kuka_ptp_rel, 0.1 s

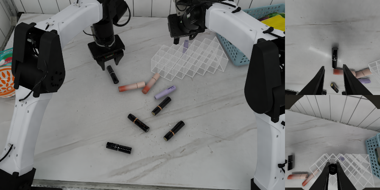R joints 23 120 106 -37 4 6, 517 -97 150, 60 18 -78, 27 -96 -1, 20. L joints -22 138 127 -79 0 -51, 435 127 62, 0 0 -100, 47 -88 0, 44. Camera -149 -21 728, 57 4 -82, 6 -100 -1

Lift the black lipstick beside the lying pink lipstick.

R: PTP_REL {A1 0.02, A2 -0.07, A3 -0.13, A4 0.34, A5 0.28, A6 -0.19}
R: GRIP(7.2)
L: PTP_REL {A1 0.04, A2 0.52, A3 0.22, A4 0.37, A5 0.11, A6 -0.08}
L: GRIP(43.9)
